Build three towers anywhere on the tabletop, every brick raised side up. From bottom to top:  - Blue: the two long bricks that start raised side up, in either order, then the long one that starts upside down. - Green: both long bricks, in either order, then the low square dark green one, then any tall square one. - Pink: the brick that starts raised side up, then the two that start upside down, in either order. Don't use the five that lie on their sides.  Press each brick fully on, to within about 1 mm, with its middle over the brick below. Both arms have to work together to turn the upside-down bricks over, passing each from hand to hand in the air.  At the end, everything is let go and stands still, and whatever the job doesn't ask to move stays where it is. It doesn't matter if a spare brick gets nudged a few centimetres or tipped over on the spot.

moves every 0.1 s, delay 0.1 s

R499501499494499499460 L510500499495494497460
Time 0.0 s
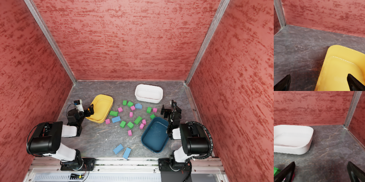C551 R565701374509524597600497491095 L403703377502530595598483504095

R499501498488498499460 L519499499490488494460
R498499498483496498473 L526496499487482492473
R497498499481495497494 L521495499486477491494
R496508496475494497500 L514504494482473491500
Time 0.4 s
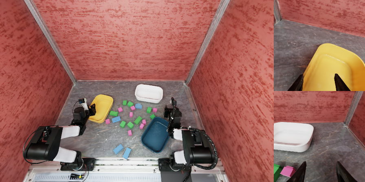C551 R565699374508531595600495493052 L413701378499537593597478509052

R497517492470494496500 L511511490479471491500
R497518490468494496500 L510511488478471492500
R497515488469494497500 L510509487479471492500
R498513486469494497500 L510513485478471493500
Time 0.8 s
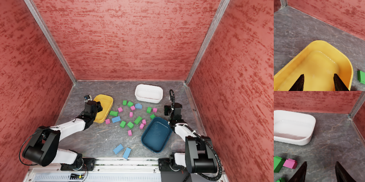C551 R564700374505553585600491499050 L424699379487551585590470532051

R498512484469494497500 L510518482477471494500
R498513484468494497500 L511517480476472494500
R497515483467494497500 L511514479477472495500
R497515481467494497500 L511512478477473495500
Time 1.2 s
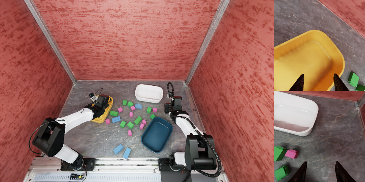C551 R563700373504575566599488508050 L435699379476569568575469559051

R497513480468493497500 L511512476477473496500
R496511479468493497500 L511511475476474497500
R496509479468493497500 L513511473476475496500
R496508478468494497500 L515511472475476495500
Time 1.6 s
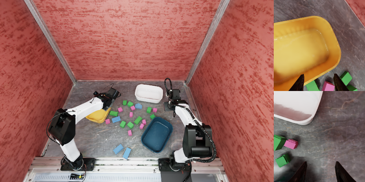C551 R563701372504588547598488515050 L442699379470580552558473576051

R496507477468494497500 L515511470475477495500
R498507477475495498500 L506510471479483499500
R499505477482496499500 L504510470479485500500
R500504478488498499500 L503510470480486500500
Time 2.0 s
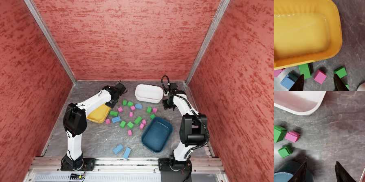C551 R562702371504597526597490522050 L451700378471589534540479589051

R500501485492498499500 L506508476481487499500
R500500490495499500500 L503509476483490501500
R500499492496499500500 L499511475484492503500
R500499494496499500500 L496512476486494503500
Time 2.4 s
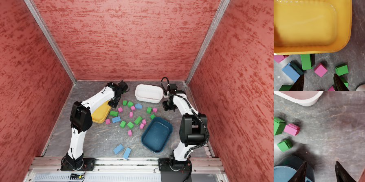C551 R562703367504598519597491524050 L455701377473594521528487595051

R500499497 L495514478487495504500
L495514480488496503500
R500503499 L496514482489496503500
R500503499 L495512483490496503500
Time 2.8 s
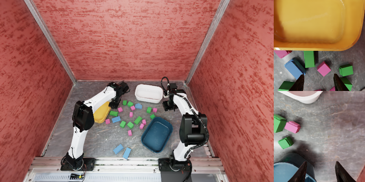C551 R562702367504598518597492525050 L456704375474595516524491597051

L494509484491497504500
L493506485491498505500
L492505486492499505500
L492504485492499505500
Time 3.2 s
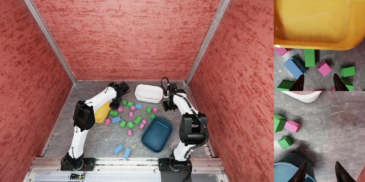C551 R562703367504598517597492525050 L457705375475596514522492597051

L491505484492499505500
L491505485492500505500
L493504488494500504500
L495502492495500503500
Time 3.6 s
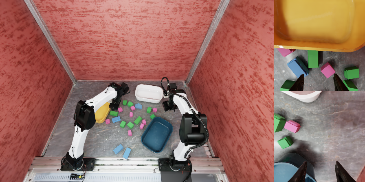C551 R562703367504598517597492525050 L456706373472596510522496598051

L497500495497500502500
L499500497
hold
L501498501
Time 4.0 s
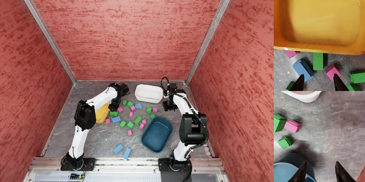C551 R562703367504598517597492525050 L454707371469595506521501598051

L501498502
L501498502
hold
hold
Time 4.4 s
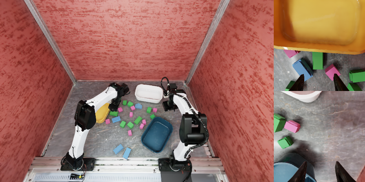C551 R562703367504598517597492525050 L455706371470595506522501598051

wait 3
L497513500
L494526499501500499500
L493536499
L496531503503499497500
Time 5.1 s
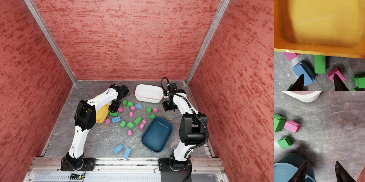C551 R562703367504598517597492525050 L453714368467594502521506598051

L501521510506499495500
L501514511506499495500
L500512509505499496500
L499511507504499497500
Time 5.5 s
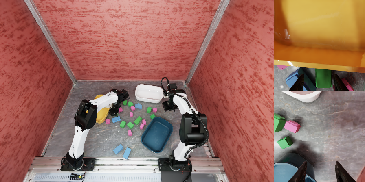C551 R562703367504598517597492525050 L453720369469595504521503598051

L499510506503500497500
L499510505503500498500
L498508504
L498509504
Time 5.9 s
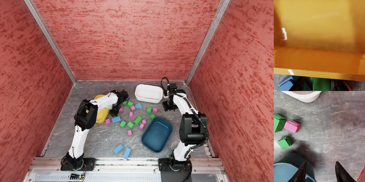C551 R562703367504598517597492525050 L453724369470595506521501598051

L498509503
L498510503
L497508502
L497507502
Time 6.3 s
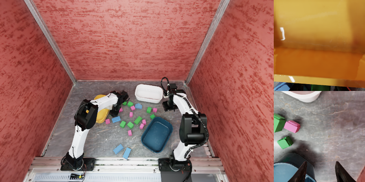C551 R562703367504598517597492525050 L453725370471595507521500598051

L497506502
L496505501
L496505501
L496505501
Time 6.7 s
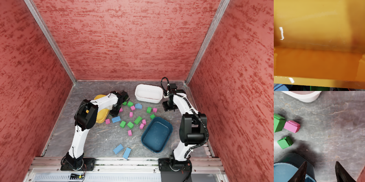C551 R562703367504598517597492525050 L453726370471595507521499598051

L497504501
L498503501
L499502501
hold
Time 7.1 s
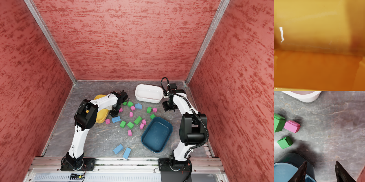C551 R562703367504598517597492525050 L453726370471596507521499598051

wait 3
L500489500
L500478500
L500465500
L501455500
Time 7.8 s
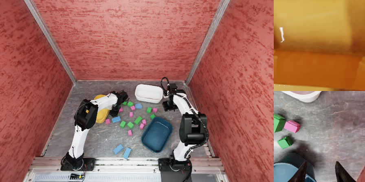C551 R562703367504598517597492525050 L453724371471596507521499598051

L500464498
L498475496
L497483494
L498484496
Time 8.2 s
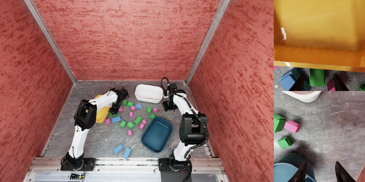C551 R562703367504598517597492525050 L453719371471595506521500598051

L499484497
L500484498
L500484498
L500485499
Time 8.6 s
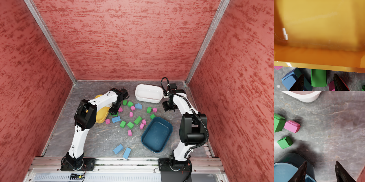C551 R562703367504598517597492525050 L453719370470595505521501598051

L501487500
L501492501
L501498501
hold
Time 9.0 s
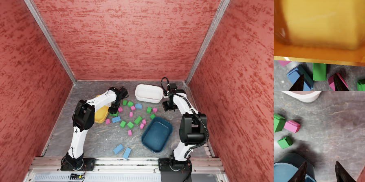C551 R562703367504598517597492525050 L453715370471596507521499598051

L501502501
L501502501
L501502501
L500502501
L500502501
L500502500
L500502500
L500502500
L500502500
L500502500
L500502500
L500502500
hold
L500502500
L500502500
L499511500
L499518500500499500500
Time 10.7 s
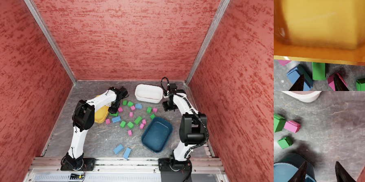C551 R562703367504598517597492525050 L453715370471596507521499598051

L499523500
L500524499
L500522500
L500519500
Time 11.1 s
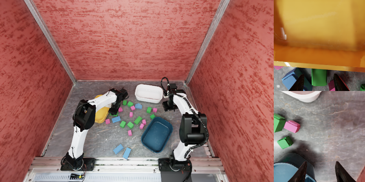C551 R562703367504598517597492525050 L453719370471596507520499598051

L500517500
L500514499
L500514498
L499515498
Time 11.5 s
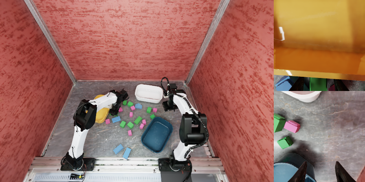C551 R562703367504598517597492525050 L453723371472596508520498598051

L499515498
L498513498
L499510498
L499508497
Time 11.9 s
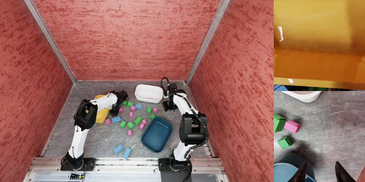C551 R562703367504598517597492525050 L453725371472596508520498598051

L499507497
L498507497
L498507497
L498507497
L499505498
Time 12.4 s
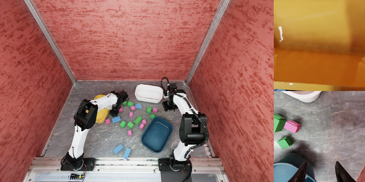C551 R562703367504598517597492525050 L453726371472596508520498598051

L500502499
hold
hold
hold
L500499500500499500460
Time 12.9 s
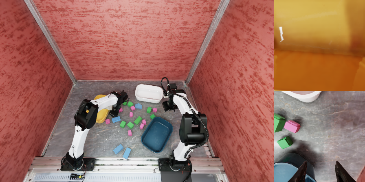C551 R562703367504598517597492525050 L453727370471596507520499598051

L500499500500499500460
L500499500500499500469
L500500499499500500470
L500500499499500500470
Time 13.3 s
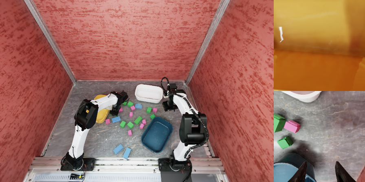C551 R562703367504598517597492525050 L453727370471595507520499598031

L500500499499500500470
L506484498499501500490
L511468496499503500490
L515464496500510500490
L517468493500518500490
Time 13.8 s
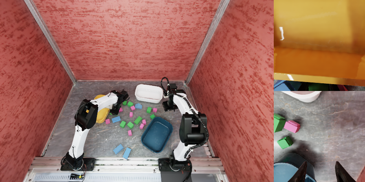C551 R562703367504598517597492525050 L454723371471595508520498598031

L517475490500525501490
L517474493501528500490
L519473496503529499490
L521475499504530499490
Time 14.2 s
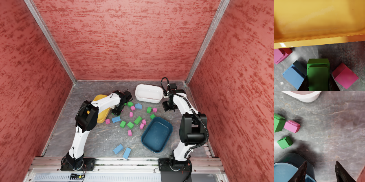C551 R562703367504598517597492525050 L460720368472596510540502592031

L523479500505531499490
L524481501505531499490
L524482501506531498490
L525481503506531498490
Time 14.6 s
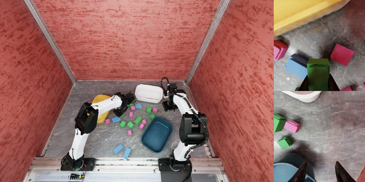C551 R562703367504598517597492525050 L466718365476596515564504577031

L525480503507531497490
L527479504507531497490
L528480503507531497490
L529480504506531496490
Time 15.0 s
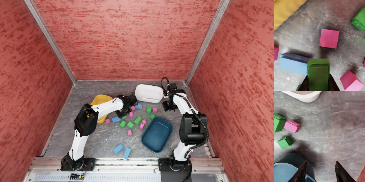C551 R562703367504598517597492525050 L472718363481596521583504555031

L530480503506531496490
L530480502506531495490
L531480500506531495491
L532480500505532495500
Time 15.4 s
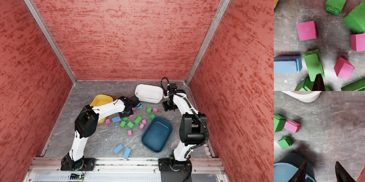C551 R562703367504598517597492525050 L478717362488596526595504530000

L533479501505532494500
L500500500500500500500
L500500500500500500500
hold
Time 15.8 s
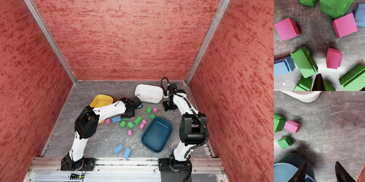C551 R562703367504598517597492525050 L483717360493596526599504511000

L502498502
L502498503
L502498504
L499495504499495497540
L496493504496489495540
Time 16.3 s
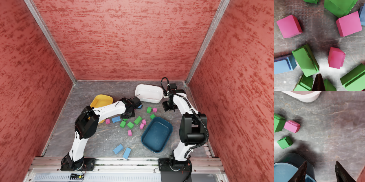C551 R562703367504598517597492525050 L482718360492597525599505513007

L494490504493484493530
L493489505492481492506
L493489503491480492500
L494490500490480492500
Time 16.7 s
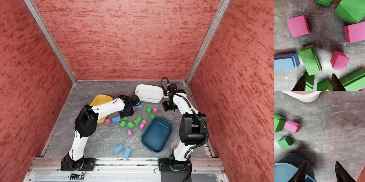C551 R562703367504598517597492525050 L480715361493598518596502527044

L494492498489481492500
L494493498490482492500
L495494497492485493500
L498498497494489494500
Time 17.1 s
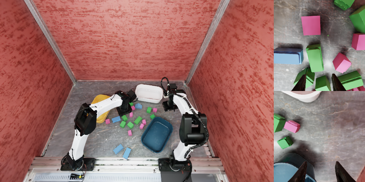C551 R562703367504598517597492525050 L477714362496600508590500544044

L501501498495492495500
L502504499496493495500
L502505500497494496500
L502504500498495497500
